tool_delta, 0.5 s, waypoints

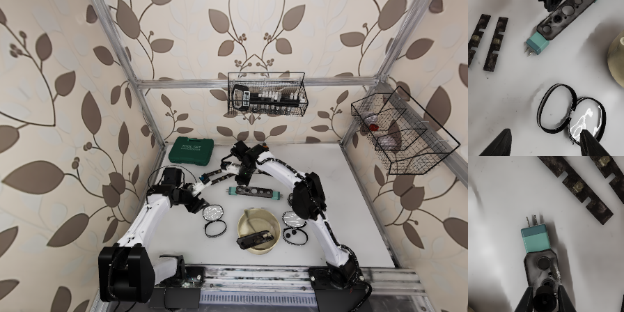R -2 786 533, -27 95 13, 33 -3 94, 20. L -165 738 415, 49 80 36, 60 -1 -80, 62. Camera 887, -3 75 66, 100 4 0

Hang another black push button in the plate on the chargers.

R495500535504498498497 L500500500500500500501
